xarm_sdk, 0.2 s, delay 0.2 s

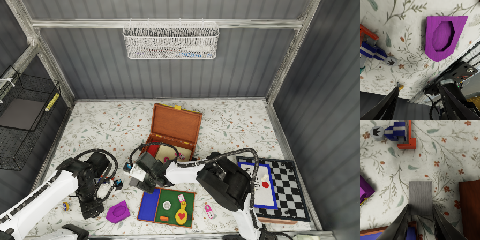R 244 114 14, 18 53 -83, 95 -32 0, 45. L 130 275 84, -9 15 -98, -88 -48 1, 79. Camera -122 -49 882, 63 -1 -77, -2 -100 0
right.set_servo_cartesian([244.1, 114.3, 14.0, -179.9, -34.3, 71.3])
right.set_gripper_position(397)
left.set_servo_cartesian([129.7, 274.5, 83.5, 179.6, 10.0, -61.6])
left.set_gripper_position(705)

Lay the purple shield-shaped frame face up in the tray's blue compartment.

right.set_servo_cartesian([236.3, 75.4, 64.5, -168.7, -35.4, 61.5])
right.set_gripper_position(0)
left.set_servo_cartesian([129.5, 274.6, 83.3, 179.6, 10.0, -61.6])
left.set_gripper_position(714)
